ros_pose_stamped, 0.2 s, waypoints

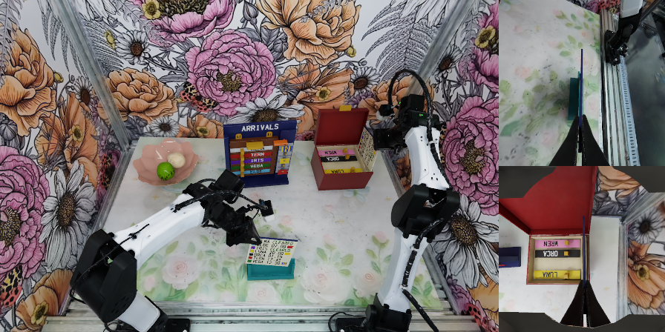R 537 -405 216, 54 4 -84, 6 -100 0, 3. L 199 22 168, -18 -67 -72, -96 -3 27, 3. Camera -140 58 887, 65 -2 -76, -1 -100 2
right_pose: {position: {x: 0.5368, y: -0.4052, z: 0.2163}, orientation: {x: -0.959, y: -0.031, z: -0.281, w: 0.010}}
right_gripper: {position: 0.0028}
left_pose: {position: {x: 0.1991, y: 0.0217, z: 0.1681}, orientation: {x: 0.698, y: -0.609, z: 0.164, w: 0.339}}
left_gripper: {position: 0.0027}

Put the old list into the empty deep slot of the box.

right_pose: {position: {x: 0.5351, y: -0.4030, z: 0.2343}, orientation: {x: -0.953, y: -0.031, z: -0.300, w: 0.008}}
right_gripper: {position: 0.0000}
left_pose: {position: {x: 0.2069, y: 0.0219, z: 0.1699}, orientation: {x: 0.694, y: -0.610, z: 0.178, w: 0.338}}
left_gripper: {position: 0.0000}
